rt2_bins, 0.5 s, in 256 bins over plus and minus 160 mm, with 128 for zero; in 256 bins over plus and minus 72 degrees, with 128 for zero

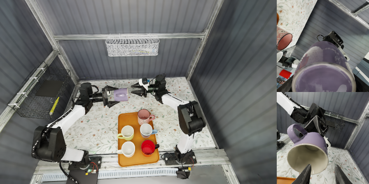R 366 -17 292, 0 100 1, 97 0 24, 37. L 329 87 278, 18 -98 -12, 53 0 85, 84. Camera -142 -37 874, 64 -2 -77, -4 -100 -1

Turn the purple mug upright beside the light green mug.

0 132 161 125 129 129 130 151 128 128 128 128 128 128 133
